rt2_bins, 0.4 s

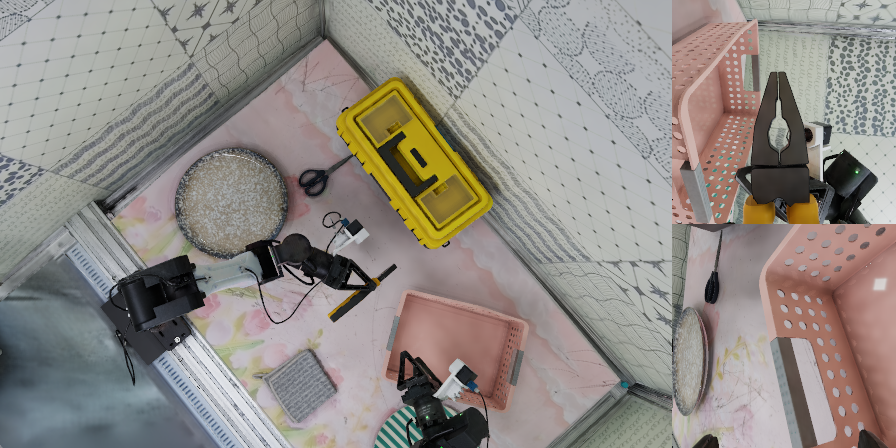R 391 -152 128, 35 77 -53, 14 -60 -78, 62. L 421 34 163, 44 -90 -9, 7 -7 100, 39. Camera 402 111 1210, 5 6 -100, 76 -65 0

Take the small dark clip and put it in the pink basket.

0 99 177 133 185 149 108 45 127 127 128 128 127 127 255
